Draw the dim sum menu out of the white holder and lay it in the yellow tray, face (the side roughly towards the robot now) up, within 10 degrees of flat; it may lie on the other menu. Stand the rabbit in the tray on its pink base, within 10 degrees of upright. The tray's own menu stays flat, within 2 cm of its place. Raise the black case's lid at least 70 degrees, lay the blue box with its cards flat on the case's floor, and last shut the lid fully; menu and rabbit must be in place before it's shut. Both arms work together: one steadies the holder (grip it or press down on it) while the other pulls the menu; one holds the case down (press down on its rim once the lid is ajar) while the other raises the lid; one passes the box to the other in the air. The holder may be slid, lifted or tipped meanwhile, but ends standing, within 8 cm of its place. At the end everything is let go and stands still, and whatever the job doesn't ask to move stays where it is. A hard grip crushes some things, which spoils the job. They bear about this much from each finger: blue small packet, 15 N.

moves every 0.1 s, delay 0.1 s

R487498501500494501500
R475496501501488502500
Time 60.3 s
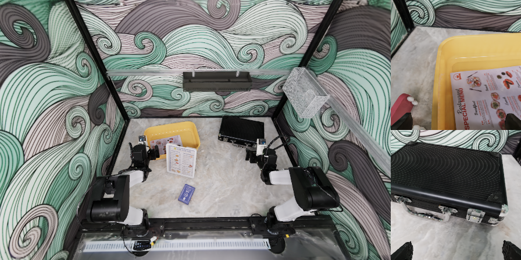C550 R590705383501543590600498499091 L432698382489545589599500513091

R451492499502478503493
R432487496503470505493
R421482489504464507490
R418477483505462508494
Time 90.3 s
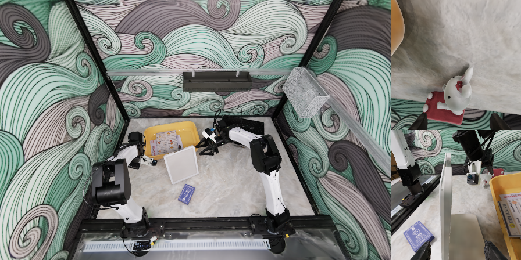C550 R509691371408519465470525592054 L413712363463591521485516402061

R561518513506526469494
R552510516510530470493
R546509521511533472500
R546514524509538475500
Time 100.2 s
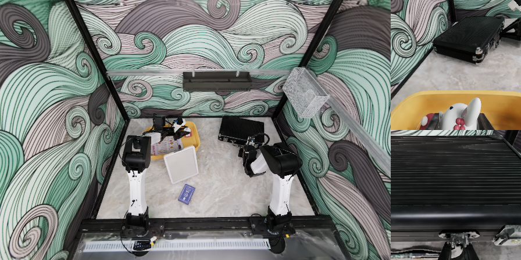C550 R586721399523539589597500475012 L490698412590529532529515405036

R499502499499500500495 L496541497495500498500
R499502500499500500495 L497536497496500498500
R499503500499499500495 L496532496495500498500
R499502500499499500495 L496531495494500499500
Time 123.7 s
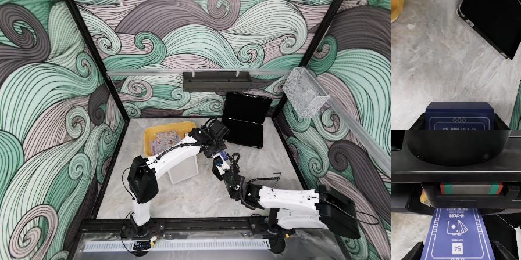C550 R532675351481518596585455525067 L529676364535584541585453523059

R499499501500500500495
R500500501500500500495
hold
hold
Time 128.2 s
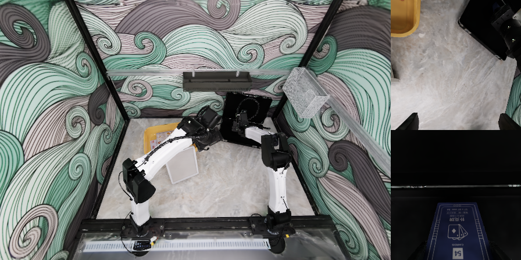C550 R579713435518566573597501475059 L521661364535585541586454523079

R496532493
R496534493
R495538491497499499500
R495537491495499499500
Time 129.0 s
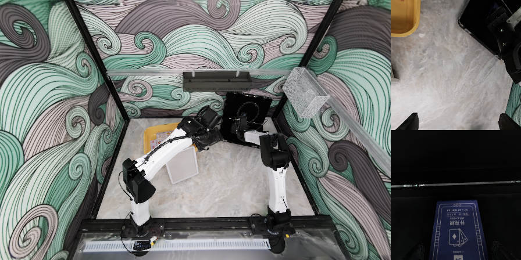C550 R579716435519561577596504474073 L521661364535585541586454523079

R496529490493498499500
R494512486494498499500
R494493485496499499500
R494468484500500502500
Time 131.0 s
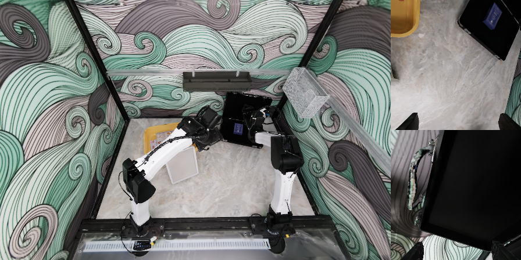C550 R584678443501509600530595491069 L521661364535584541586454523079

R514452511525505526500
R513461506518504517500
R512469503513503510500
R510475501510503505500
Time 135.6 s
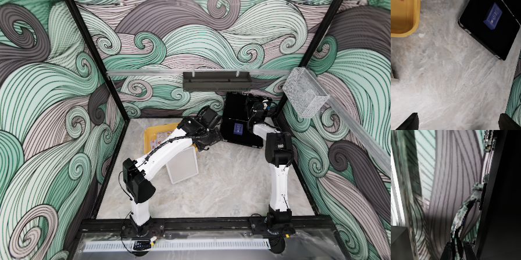C550 R589663457506486599503599513011 L521661364535584541586454523079

R486500450491501503490
R486505446491503503490
R486509446491504503490
R486516446490504503490
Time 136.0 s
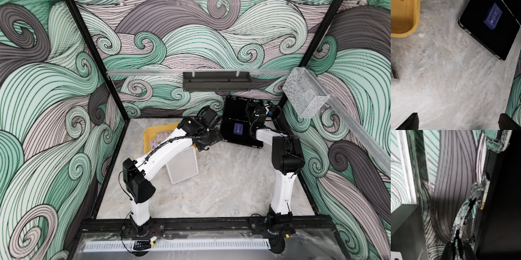C550 R585662442504494600501600506011 L521661364535584541586454523079

R486520447490504503491
R487526448490504503491
R487531450490504503491
R488536452490504503491
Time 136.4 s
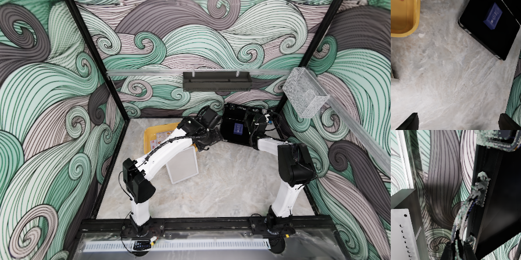C550 R580668423504504600499600496011 L521661364535584541586454523079

R488540455490504503491
R489545458490504503491
R490549461490504503491
R492551465490504503491
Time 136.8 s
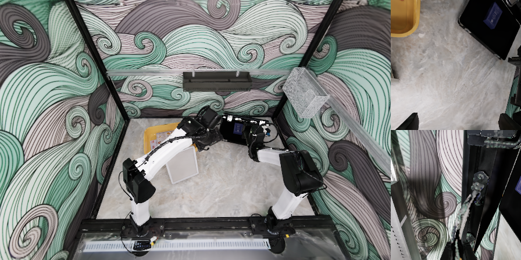C550 R576679411503514599496599486011 L521661364535584541586454523079

R494548468492504502491
R496541475496505501491
R497535480499505500491
R499523488503505500491
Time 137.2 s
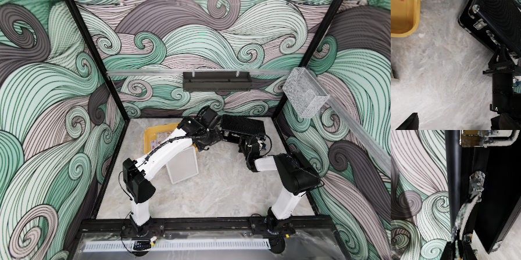C550 R573701400502532595492594468011 L521661364535584541586454523079

R500513493505505499491
R501504497506504498491
R502501499507504498491
R502501499506504498491
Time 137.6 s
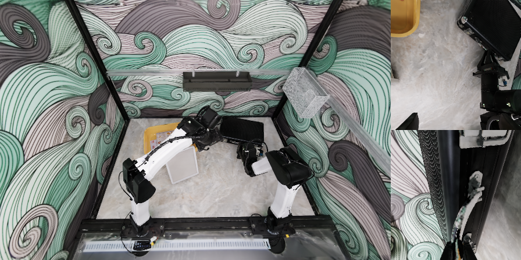C550 R573711397502537593491593464011 L521661364535584541586454523079

R502507499504504499491
R502506499503504499491
R502506498502504499491
R502506497500503499525
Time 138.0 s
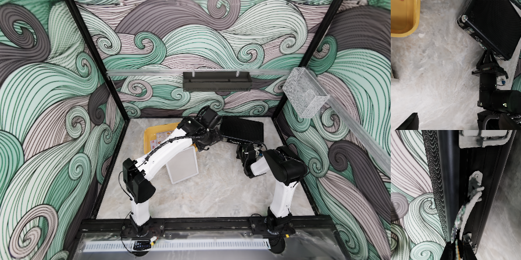C550 R572712398503532595491594468010 L521661364535584541586454523079

R502506496499503499525
R502505496499503500519
R502500497501503500500
R501494487502503500500
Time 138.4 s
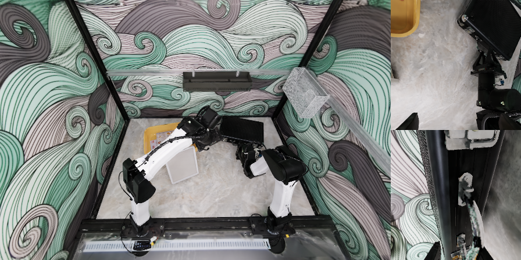C550 R572714397503534594492594466034 L521661364535584541586454523079

R500490477502503500500
R500473472503503500500
R500450476506503501500
R501443484507503502500
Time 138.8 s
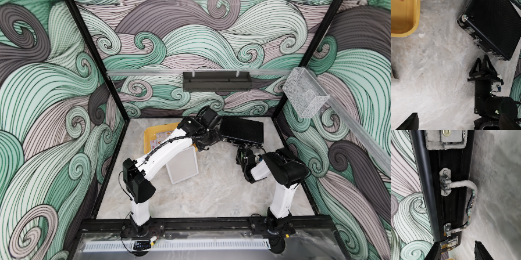C550 R571711389503536593492593465034 L521661364535584541586454523079

R503453486503503501500
R505481489498503499500
R505498491496503498500
R504505495496502498500
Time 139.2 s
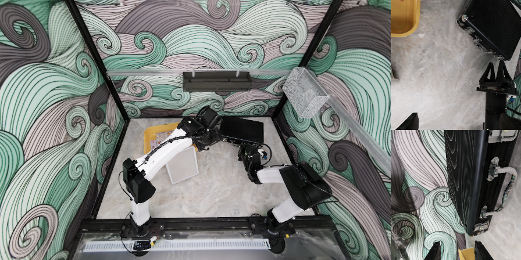C550 R571698386504530595490595470034 L521661364535584541586454523079

R503502497
R503499498
R502496499
R502495499
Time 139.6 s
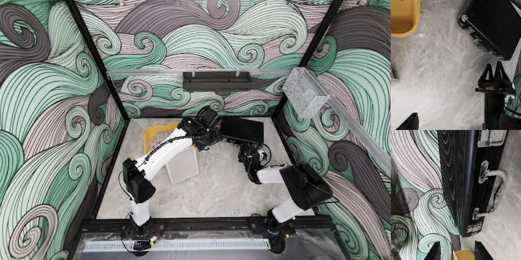C550 R572700385505534594491594466034 L521661364535584541586454523079

R501494499
R501495500
R500497500
hold
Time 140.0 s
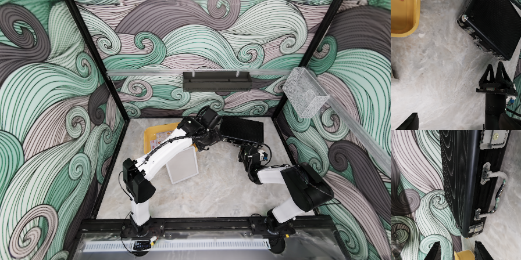C550 R572699385506533594491594467034 L521661364535584541586454523079

hold
hold
hold
hold
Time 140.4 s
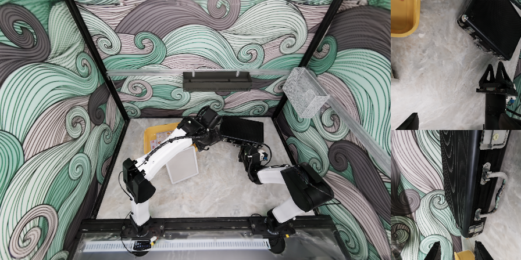C550 R572699385506533594491594467034 L521661364535584541586454523079

hold
hold
hold
hold
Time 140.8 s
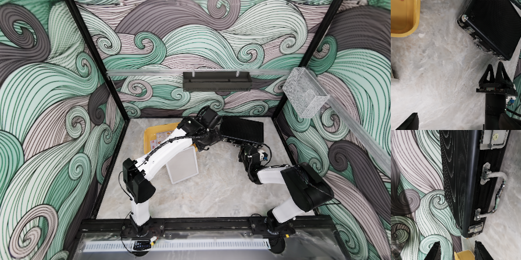C550 R572699385506533594491594467034 L521661364535584541586454523079

hold
hold
hold
hold
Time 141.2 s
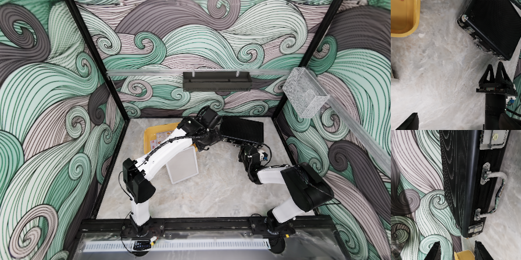C550 R572699385506533594491594467034 L521661364535584541586454523079

done
